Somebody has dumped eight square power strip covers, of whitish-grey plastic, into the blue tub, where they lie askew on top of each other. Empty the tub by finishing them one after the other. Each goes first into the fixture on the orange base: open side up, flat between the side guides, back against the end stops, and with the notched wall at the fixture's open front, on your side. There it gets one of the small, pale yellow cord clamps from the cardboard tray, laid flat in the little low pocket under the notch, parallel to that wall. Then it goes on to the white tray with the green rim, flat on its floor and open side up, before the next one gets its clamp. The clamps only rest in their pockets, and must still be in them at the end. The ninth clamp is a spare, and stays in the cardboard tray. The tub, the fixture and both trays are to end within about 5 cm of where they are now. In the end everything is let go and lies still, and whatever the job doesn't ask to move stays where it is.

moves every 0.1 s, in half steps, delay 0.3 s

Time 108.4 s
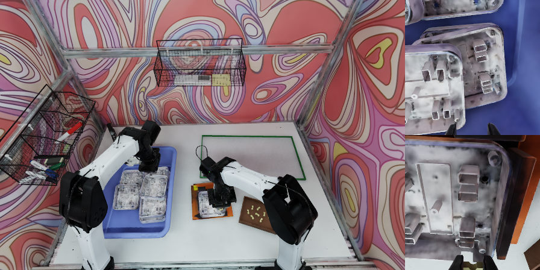C549 R513706334500599489600501509015 L446689370505599511508488599026

R484498506
R486498505
R490500503
R494502501
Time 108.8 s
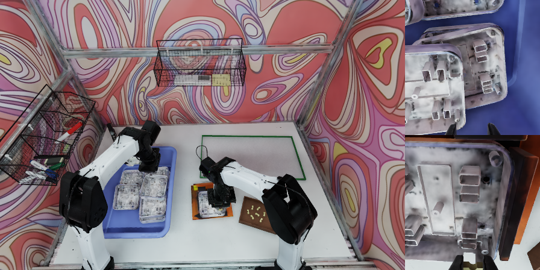C549 R512706335499599489600502508015 L446689370505599511508488599026

hold
hold
hold
hold
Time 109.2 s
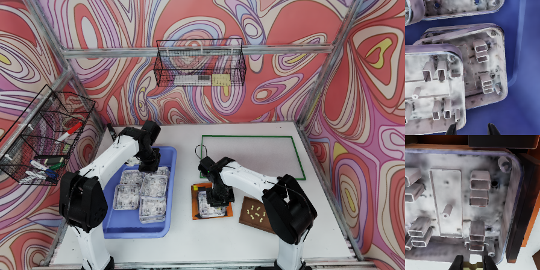C549 R511705335497599490600504508015 L446689370505599511508488599026

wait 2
R503508490495500494500
R504518481491500491500
R506524481491500489500
R508522483491500489500
R511512489493500493500
R509504491495500494500
R509500493
